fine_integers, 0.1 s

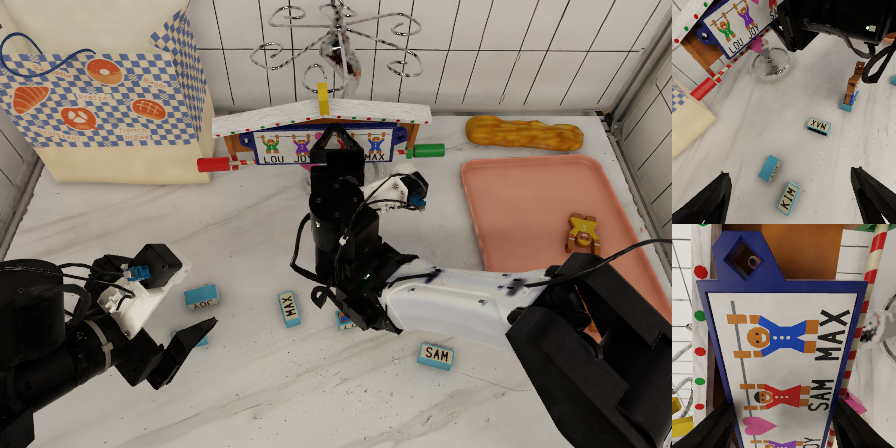R 466 -4 207, 100 2 -4, -4 -2 -100, 69. L 244 176 204, 68 -49 -54, -68 -69 -23, 86. Camera 4 5 714, 56 -1 -83, -1 -100 1
46581,-357,20703,-12595,12192,-11889,6938,24446,17581,20433,23577,-11400,14061,8648

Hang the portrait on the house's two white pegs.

46584,-361,20485,-12600,12189,-11925,2972,24446,17581,20434,23564,-11405,14079,8622
